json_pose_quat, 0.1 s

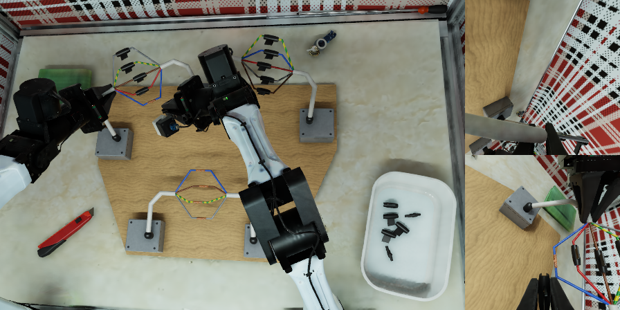R 461 17 127, 10 88 -47, 71 26 65, 10. L 498 148 153, 72 -36 -59, 69 29 66, 10. Camera 123 -238 942, 26 14 -95, 0 -99 -14
{"right": {"position": [0.461, 0.017, 0.127], "rotation": [0.160, -0.358, -0.779, -0.489], "gripper": 0.010}, "left": {"position": [0.498, 0.148, 0.153], "rotation": [0.437, 0.585, 0.674, 0.109], "gripper": 0.010}}

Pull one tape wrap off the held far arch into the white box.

{"right": {"position": [0.441, -0.023, 0.138], "rotation": [0.135, -0.411, -0.766, -0.476], "gripper": 0.000}, "left": {"position": [0.498, 0.148, 0.152], "rotation": [0.438, 0.585, 0.673, 0.109], "gripper": 0.000}}
